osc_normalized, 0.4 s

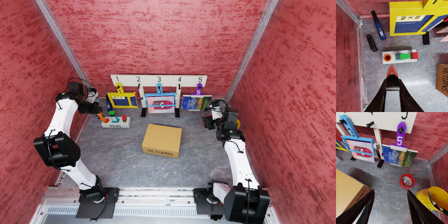R 358 -298 248, 82 21 -53, 26 -96 3, 64. L 419 375 223, 45 -5 -89, -8 -100 2, 25. Camera -125 -63 881, 63 0 -77, 1 -100 0

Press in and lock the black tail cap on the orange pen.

[0.002, 0.001, 0.006, -0.011, -0.020, -0.003, -0.37, 0.294, 0.049, -0.134, -0.010, -0.012, -0.006, 1.00]
